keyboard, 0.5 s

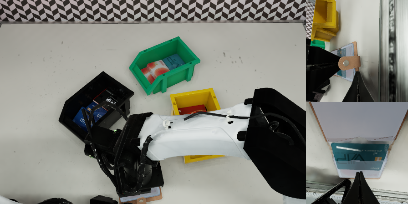R -35 694 241, -2 100 -2, 98 2 18, 0. L -62 701 201, 49 64 59, 6 65 -76, 0. Camera 715, 0 81 58, 100 0 0

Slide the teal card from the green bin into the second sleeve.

R> a5 r15 w19 i3 j1
